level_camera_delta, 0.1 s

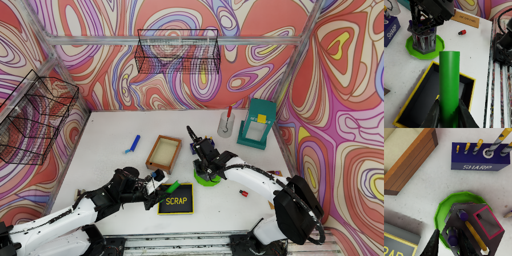R 46 763 421, -20 85 48, 93 2 35, 26. L -96 740 287, 82 52 25, 38 -15 -91, 20. Camera 874, 0 77 64, 100 0 0

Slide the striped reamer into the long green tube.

R504513497497500497499 L500500500500500500480
